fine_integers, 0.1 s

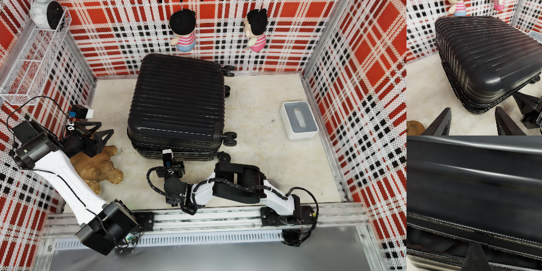R 233 137 132, 99 12 1, 12 -99 -1, 0. L 228 318 316, 74 -52 -43, -57 -82 2, 49. Camera -166 17 930, 50 -1 -86, -4 -100 -1
23299,13709,13231,-21465,-1137,-21668,0,22836,31757,31613,22987,-7052,14441,4862

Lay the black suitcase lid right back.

23799,13835,15042,-20884,252,-21368,0,22836,31749,31606,22984,-7051,14438,4948
